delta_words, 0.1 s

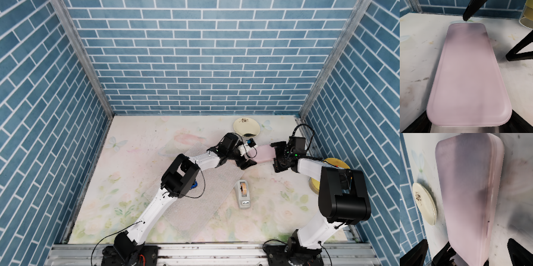R 362 830 553, -14 74 66, 15 67 -72, 93. L 265 873 573, 88 44 19, 22 -1 -98, 85. Camera 887, 0 77 64, 100 0 0

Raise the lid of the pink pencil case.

R left 1 down 2 away 14 tipaway 2 tipleft 1 open 1 L right 0 tipaway 0 close 5
